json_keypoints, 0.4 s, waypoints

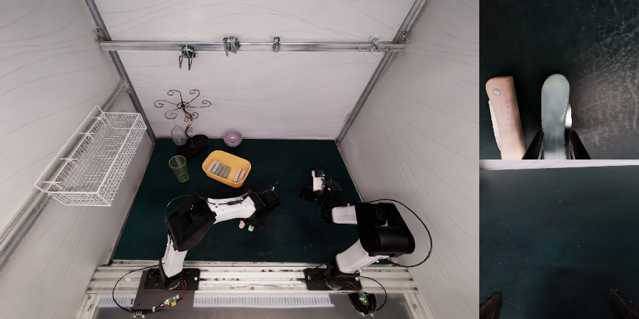R 386 -284 60, 85 17 -50, 14 -99 -10, 94. L 222 -13 24, 19 -4 -98, -37 -93 -3, 24. Camera -121 56 872, 64 -1 -77, 0 -100 1
{"right": {"points": [284.2, -304.0, 119.0, 378.6, -227.3, 65.4, 394.2, -340.1, 53.7]}, "left": {"points": [199.2, -8.0, 142.1, 213.5, -33.5, 23.6, 229.8, 7.5, 25.0]}}

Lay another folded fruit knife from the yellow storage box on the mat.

{"right": {"points": [284.2, -304.0, 119.1, 378.7, -227.3, 65.6, 394.3, -340.0, 53.9]}, "left": {"points": [196.6, -11.8, 144.4, 219.1, -39.6, 28.3, 232.6, -4.3, 28.6]}}
